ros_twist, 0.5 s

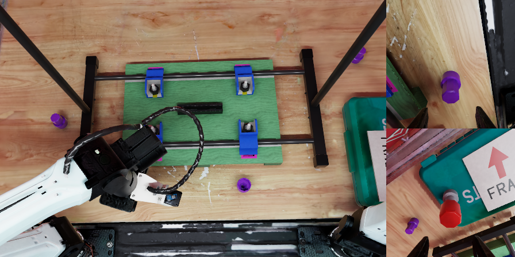R 298 -448 174, 0 0 -100, -86 51 0, 49. L 116 159 75, 0 0 -100, -96 29 0, 49. Camera -7 3 846, 32 3 -95, -1 -100 -3

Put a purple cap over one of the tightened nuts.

right_twist: {linear: {x: 0.001, y: 0.001, z: 0.000}, angular: {x: 0.00, y: 0.00, z: 0.00}}
right_gripper: {position: 0.050}
left_twist: {linear: {x: -0.005, y: 0.006, z: -0.040}, angular: {x: 0.03, y: 0.02, z: 0.02}}
left_gripper: {position: 0.050}
